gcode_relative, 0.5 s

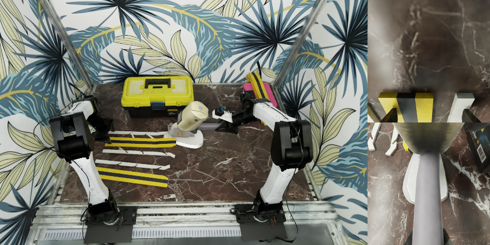R 358 -153 109, 5 74 -67, 100 -7 -1, 25. L 368 374 20, -1 -20 -98, 100 -6 0, 67. Camera -140 24 891, 56 -2 -83, -2 -100 1

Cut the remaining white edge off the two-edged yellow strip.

T1 G91 G1 X6.4 Y55.3 Z4.8 A0.1 B-0.7 C0.4 S0.0
T2 G91 G1 X0.0 Y0.2 Z-0.1
